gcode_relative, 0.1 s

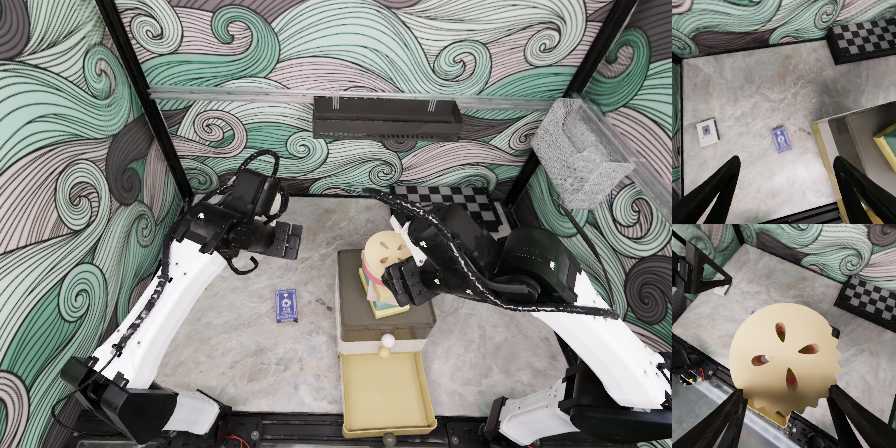R 196 -68 370, 54 33 -77, 51 -86 0, 76. L 311 181 305, 58 -16 -80, -20 -98 4, 92. Camera -144 60 877, 66 -1 -75, 2 -100 2

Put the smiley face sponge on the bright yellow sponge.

T1 G91 G1 X3.3 Y-1.0 Z-1.6 A-0.4 B0.2 C-0.2 S74.0
T2 G91 G1 X0.0 Y0.0 Z0.0 A0.0 B0.0 C0.0 S92.4
